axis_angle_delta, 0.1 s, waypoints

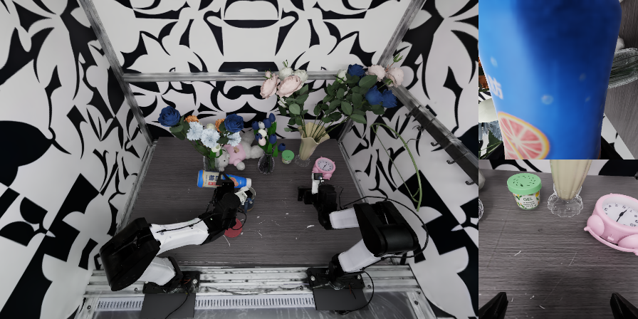R 368 -290 58, 86 -4 -50, -1 -100 6, 94. L 320 126 207, 98 16 -13, -17 24 -96, 64. Camera -128 69 887, 63 -2 -77, -2 -100 1

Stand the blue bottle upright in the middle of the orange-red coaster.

right position: 0.0 0.0 0.0
left position: -0.1 0.0 -0.2; rotation: -0.98 -0.16 0.12 34.0; gripper: 3.6
